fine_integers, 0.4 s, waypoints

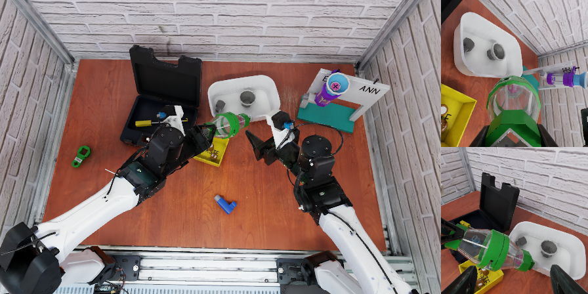R 362 -135 258, 77 58 -27, 60 -80 0, 69. L 368 7 208, 69 -57 -45, 4 -59 81, 43. Camera 67 -30 911, 34 0 -94, 2 -100 1
36185,-13484,25843,-21265,-7068,-16052,6916,36778,722,20836,20882,4620,8124,4296

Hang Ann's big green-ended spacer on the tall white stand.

38934,-13814,28047,-23225,-2948,-12391,7046,37790,1213,25308,16494,6692,9534,0
